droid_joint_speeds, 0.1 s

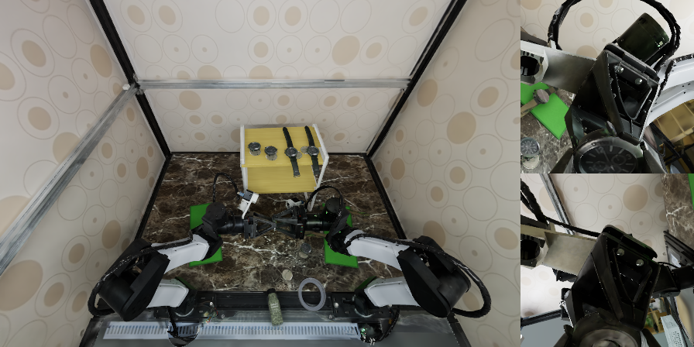R joints 33 79 28 50 -58 105, 207 -6 230, -1 100 -1, -29 -1 -96, 43. L joints -32 77 24 54 56 -47, 204 11 228, 4 -100 1, -68 -2 74, 43. Camera -119 53 876, 64 0 -77, 0 -100 1

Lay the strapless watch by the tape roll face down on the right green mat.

[0.00, 0.00, 0.00, 0.00, 0.00, 0.00, 0.59, 0.00, 0.00, 0.00, 0.00, 0.00, 0.00, 0.40]
